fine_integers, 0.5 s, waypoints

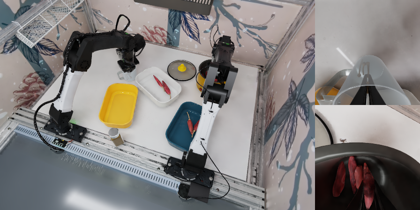R 528 -309 75, 31 -5 -95, 28 -95 14, 21. L 422 160 42, 8 14 -99, 80 -61 -2, 4. Camera -252 -246 842, 53 18 -83, 33 -94 0
52834,-30865,7457,29733,4578,4586,2105,42219,16045,4244,-27283,-13477,-2005,417

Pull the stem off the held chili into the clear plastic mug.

53015,-30866,7894,29707,4570,4691,1902,42219,16045,4244,-27282,-13477,-2005,104
